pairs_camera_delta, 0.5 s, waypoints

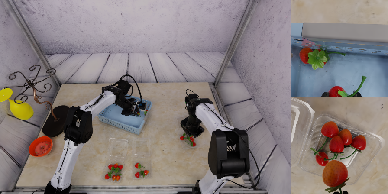R 226 196 858, 1 67 75, 56 61 -55, 1. L -51 98 994, 57 52 63, -25 84 -47, 22. Camera 874, -1 -66 -75

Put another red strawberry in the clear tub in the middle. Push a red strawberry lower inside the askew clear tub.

R: position x=+0 y=+2 z=+0 rotation rx=-0.3 ry=+0.1 rz=+0.0 grip=-1 | L: position x=-1 y=-27 z=-29 rotation rx=+2.7 ry=+2.0 rz=-1.5 grip=-11
